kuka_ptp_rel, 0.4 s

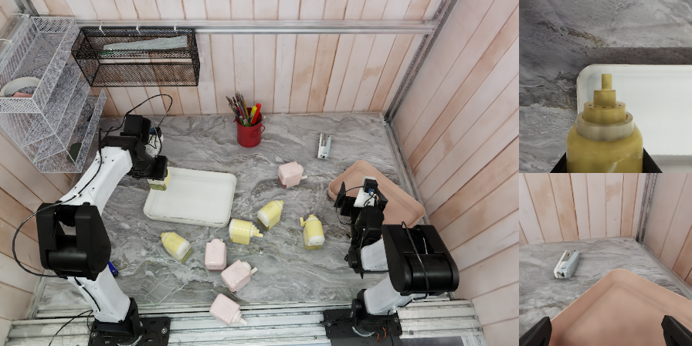R joints -2 91 9 73 10 2, 355 -344 108, 97 -20 -14, -21 -98 -1, 94. L joints -5 103 85 -51 2 4, 418 262 125, 35 -6 -94, -16 -99 0, 47. Camera -125 -12 932, 55 -3 -83, -4 -100 1

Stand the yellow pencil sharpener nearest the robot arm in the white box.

L: PTP_REL {A1 -0.92, A2 0.41, A3 -5.62, A4 6.00, A5 -0.34, A6 -0.85}
L: GRIP(3.4)
